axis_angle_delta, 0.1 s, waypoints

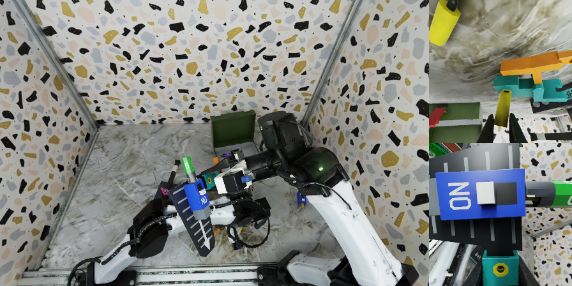R 134 -50 449, -5 93 -36, 75 27 60, 34. L 208 -97 82, 45 19 -87, -31 95 5, 14. Camera -119 -55 884, 64 -2 -77, -3 -100 0

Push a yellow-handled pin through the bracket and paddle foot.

right position: 0.0 0.0 0.0; rotation: 0.75 -0.21 0.63 0.3; gripper: 0.0
left position: 0.0 0.0 1.0; rotation: -0.45 -0.29 0.85 0.6; gripper: 0.4
